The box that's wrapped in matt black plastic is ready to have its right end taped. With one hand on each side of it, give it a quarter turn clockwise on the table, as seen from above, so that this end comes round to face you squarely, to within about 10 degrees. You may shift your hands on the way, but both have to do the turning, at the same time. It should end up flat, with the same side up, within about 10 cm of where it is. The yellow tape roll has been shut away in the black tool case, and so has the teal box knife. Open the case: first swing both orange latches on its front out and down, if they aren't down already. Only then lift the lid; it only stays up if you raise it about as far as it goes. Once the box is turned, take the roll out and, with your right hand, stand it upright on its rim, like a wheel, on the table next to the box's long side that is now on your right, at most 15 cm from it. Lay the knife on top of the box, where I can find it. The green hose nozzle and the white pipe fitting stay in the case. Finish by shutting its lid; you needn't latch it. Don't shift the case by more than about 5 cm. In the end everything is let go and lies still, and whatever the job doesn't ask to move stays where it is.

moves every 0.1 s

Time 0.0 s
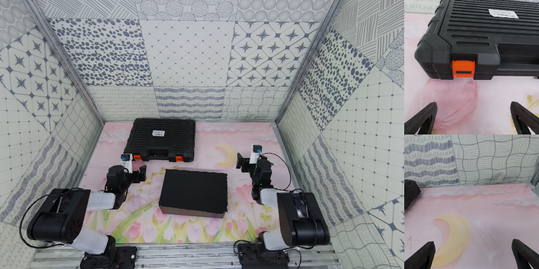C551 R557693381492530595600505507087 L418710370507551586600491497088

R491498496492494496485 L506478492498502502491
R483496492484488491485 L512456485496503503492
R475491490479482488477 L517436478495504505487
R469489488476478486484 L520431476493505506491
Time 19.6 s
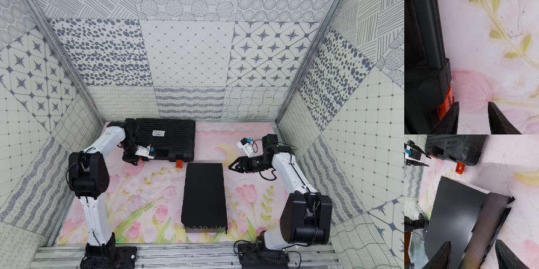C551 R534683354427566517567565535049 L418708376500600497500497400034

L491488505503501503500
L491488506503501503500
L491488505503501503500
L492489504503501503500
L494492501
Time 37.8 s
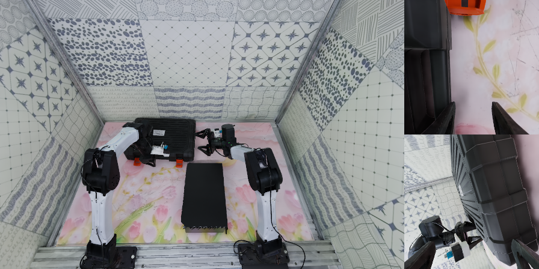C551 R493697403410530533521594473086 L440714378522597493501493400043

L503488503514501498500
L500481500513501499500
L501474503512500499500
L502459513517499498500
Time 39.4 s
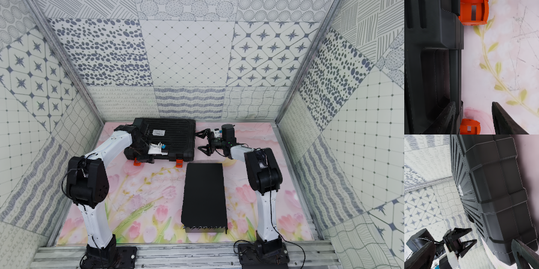C551 R493697403410530533521594473086 L440703378522597513503512401043

L501502501
L501502501
L500502501
L500502501
L500503500
L500504499
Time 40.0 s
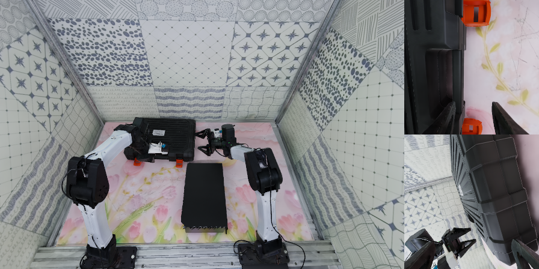C551 R493697403410530533521594473086 L440702379523596514503514401043

L500505498
L500505498
L500505498
L500504498
L500503499
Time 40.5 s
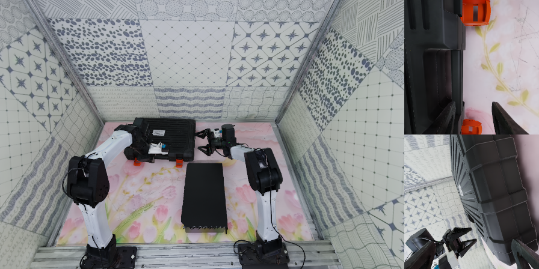C551 R493697403410530533521594473086 L440703379522597513503513401043

hold
hold
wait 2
L500504509
L501508518
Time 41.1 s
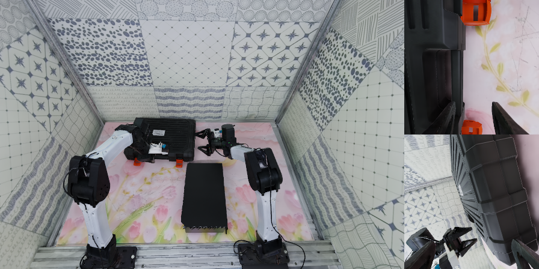C551 R493697403410530533521594473086 L440704380522597513503512401043

L501511524499501500500
L500510523
L499507518
L498507509498502500500
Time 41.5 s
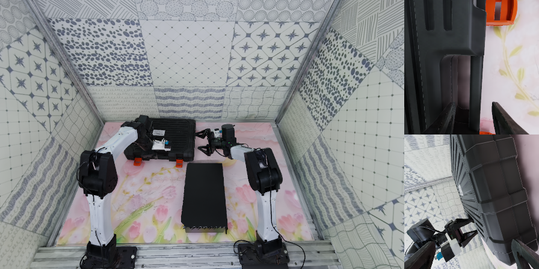C551 R493697403410530533521594473086 L442708387522597512503512401043

L497507504497502499500
L496508501496502499500
L496507500497502499500
L497506498497502499500
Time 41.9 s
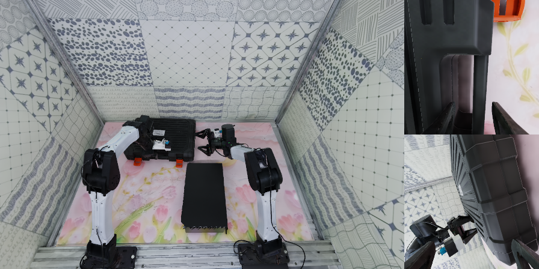C551 R493697403410530533521594473086 L441711388522597509502509400043

L498506497497502499500
L498507497497502499500
L498506497498501499500
L498503498
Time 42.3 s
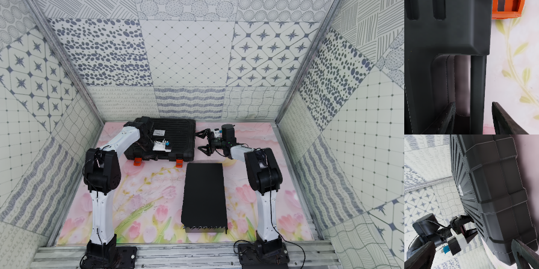C551 R493697403410530533521594473086 L441713388521597507501507400043

L498501498
L498501498
L498501498
L498501498
L498501498
L499501498
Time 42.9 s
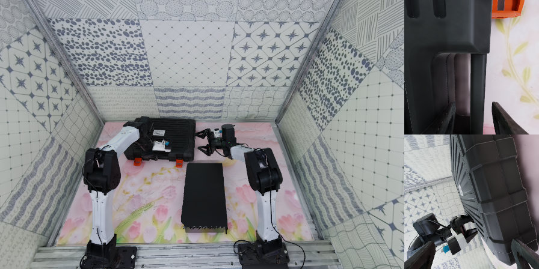C551 R493697403410530533521594473086 L441713388522597507501507400043

L500501498
hold
hold
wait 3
L500499500500500500494
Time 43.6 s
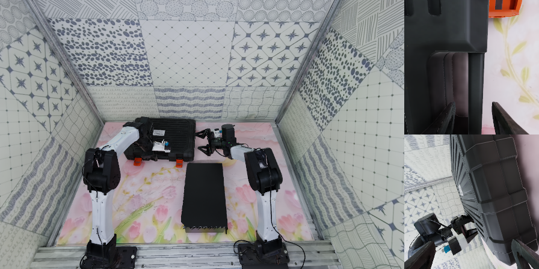C551 R493697403410530533521594473086 L441713387522597506501506400042

L500498500500500500494
L500498500500500500488
L500498500500500500488
L500498500500500500488
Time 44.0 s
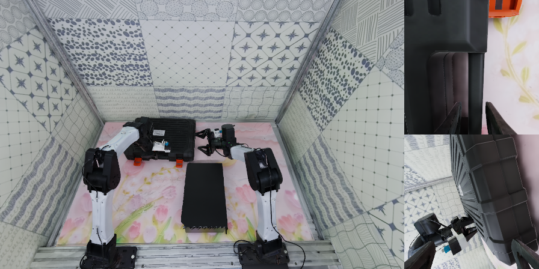C551 R493697403410530533521594473086 L441713387522597506501506400026

L500498500500500500488
L500498500500500500488
L500498500500500500489
L500498501501500500492
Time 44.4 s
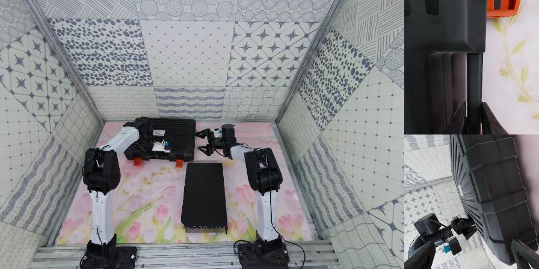C551 R493697403410530533521594473086 L441713387522597505501505400017

L500498501500500500494
L500498501500500500494
L500486503500500500504
L500473506
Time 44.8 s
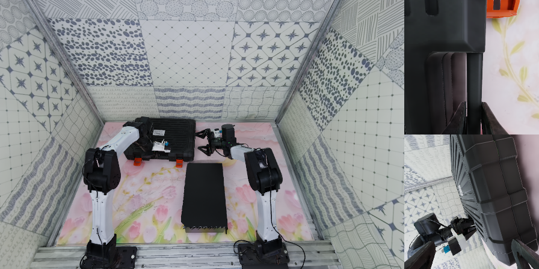C551 R493697403410530533521594473086 L441712387522597504500504400017

L500462507499501500500
L500455509
L500451509500500499500
L500449511
